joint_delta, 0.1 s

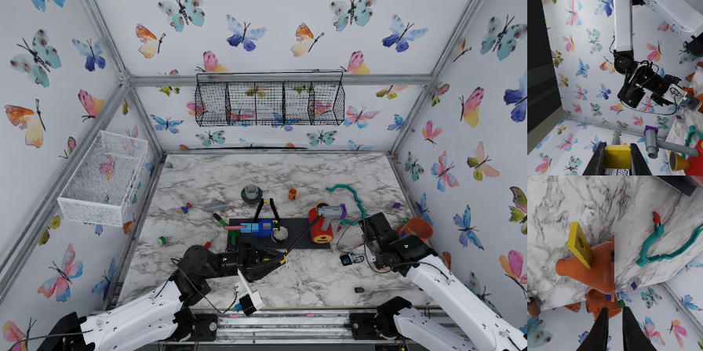R joints 24 52 42 -57 27 -88, 206 -295 134, 48 -27 -83, 86 34 39, 16. L joints -51 47 19 43 36 76, 101 23 304, 2 -98 21, -8 -21 -97, 22. Camera -114 60 881, 63 0 -77, -1 -100 0

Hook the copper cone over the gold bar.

R498503500502487493501 L500500500500500500490
